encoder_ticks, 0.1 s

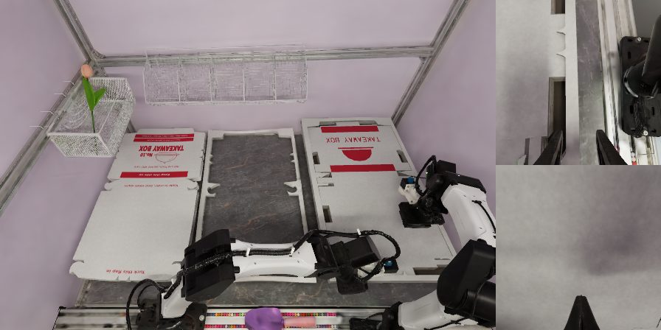R joints -16 92 73 -67 -2 -22, 288 -386 116, 8 0 -100, 8 -100 0, 0. L joints -76 118 93 -29 6 9, 117 -218 108, 3 -60 -80, -100 -6 1, 35. Camera -93 46 876, 60 8 -79, 9 -100 -3
1866,3092,2876,1289,2031,1798,0,1189,3388,3111,1721,2121,2147,35

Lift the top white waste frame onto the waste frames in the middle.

1866,3092,2876,1289,2031,1798,0,1192,3389,3115,1721,2106,2143,34
